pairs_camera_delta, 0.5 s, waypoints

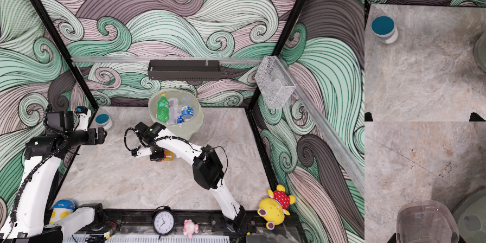R -128 174 844, -6 52 85, -17 -85 50, 48. L -379 51 707, 4 -8 100, 100 0 -4, 94. Camera 879, 0 -64 -76

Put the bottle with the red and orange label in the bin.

R: position x=-3 y=-14 z=-26 rotation rx=+1.5 ry=-1.9 rz=+1.9 grip=-7 | L: position x=-4 y=+2 z=-8 rotation rx=+1.9 ry=+0.4 rz=+0.5 grip=+1
